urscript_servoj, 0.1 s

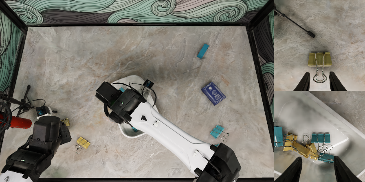R joints 51 125 109 -71 15 85, 307 4 90, 24 -13 -96, -55 -83 -2, 52. L joints -12 61 28 -32 -16 -29, 236 301 54, 47 18 -87, 35 -94 -1, 36. Camera 166 -4 753, 30 1 -95, 0 -100 -1
servoj([0.8887, 2.1743, 1.9035, -1.2464, 0.2685, 1.4750]) # right
rq_move(113) # right
servoj([-0.2088, 1.0579, 0.4951, -0.5624, -0.2820, -0.5017]) # left
rq_move(157) # left

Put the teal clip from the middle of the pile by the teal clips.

servoj([0.8796, 2.1978, 1.8772, -1.2187, 0.2209, 1.4846]) # right
rq_move(112) # right
servoj([-0.1850, 0.9936, 0.5381, -0.6509, -0.2378, -0.4121]) # left
rq_move(155) # left
